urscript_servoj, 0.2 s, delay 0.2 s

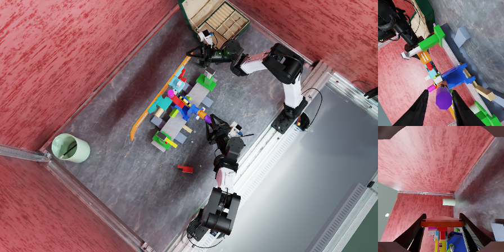R joints 5 116 52 68 -38 90, 492 -163 170, 74 67 3, 7 -2 -100, 59. L joints -68 92 31 43 -43 104, 252 -14 134, 90 -38 -22, 0 51 -86, 41. Camera 149 255 1323, 13 -16 -98, -77 -64 0
servoj([0.0807, 2.0236, 0.9037, 1.1839, -0.6641, 1.5681]) # right
rq_move(87) # right
servoj([-1.1793, 1.6086, 0.5480, 0.7436, -0.7586, 1.8220]) # left
rq_move(139) # left

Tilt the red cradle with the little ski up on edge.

servoj([0.0808, 2.0178, 0.9111, 1.1378, -0.6634, 1.5698]) # right
rq_move(202) # right
servoj([-1.1812, 1.6110, 0.5454, 0.7411, -0.7709, 1.8168]) # left
rq_move(138) # left
